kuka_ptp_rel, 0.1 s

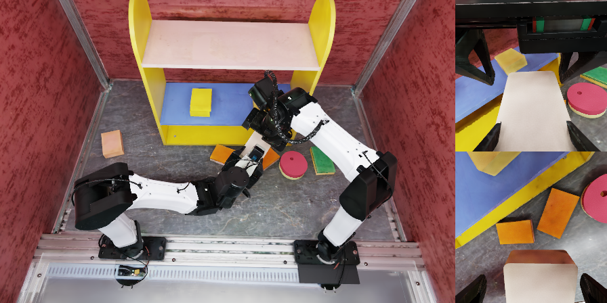R joints 37 96 95 -70 4 68, 304 -91 218, 30 12 -95, -48 -84 -26, 90. L joints -71 90 44 29 -43 4, 242 -58 202, 87 -44 -22, -49 -82 -28, 58. Camera -191 22 923, 53 -1 -85, 2 -100 2

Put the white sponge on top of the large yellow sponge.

R: PTP_REL {A1 -0.13, A2 -0.42, A3 0.88, A4 -1.08, A5 0.32, A6 -0.33}
R: GRIP(91.4)
L: GRIP(49.3)
